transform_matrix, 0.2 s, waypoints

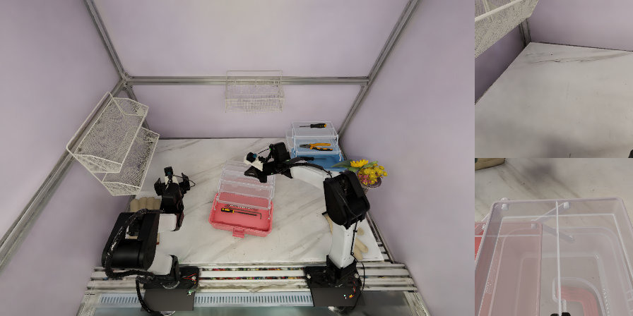R 400 8 128, 14 84 -53, 99 -16 1, 3. L 376 354 130, 90 35 -25, 33 -94 -11, 92. Camera -110 63 877, 63 -1 -78, -1 -100 1
right matrix: 0.076 0.987 0.139 0.400 0.523 -0.158 0.838 0.008 0.849 0.009 -0.529 0.128; gripper: 0.003
left matrix: 0.272 0.333 0.903 0.376 -0.014 -0.937 0.350 0.354 0.962 -0.108 -0.251 0.130; gripper: 0.092

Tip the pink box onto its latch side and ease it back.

right matrix: 0.059 0.988 0.144 0.399 0.540 -0.153 0.827 0.009 0.839 0.030 -0.543 0.132; gripper: 0.000
left matrix: 0.272 0.333 0.903 0.376 -0.014 -0.937 0.350 0.354 0.962 -0.108 -0.250 0.130
